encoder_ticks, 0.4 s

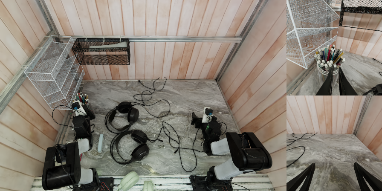R joints 0 91 11 68 3 -2, 364 -318 98, 97 -7 -21, -6 -100 3, 94. L joints 11 82 20 57 -5 -8, 384 395 166, 96 28 -9, 29 -95 13, 14. Camera -108 55 889, 62 -1 -79, -1 -100 0
2044,3080,2177,2819,2085,2029,94,2173,2976,2277,2692,1988,1958,14

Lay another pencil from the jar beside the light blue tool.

2044,3080,2177,2819,2085,2029,94,2179,2999,2298,2702,2001,1958,15
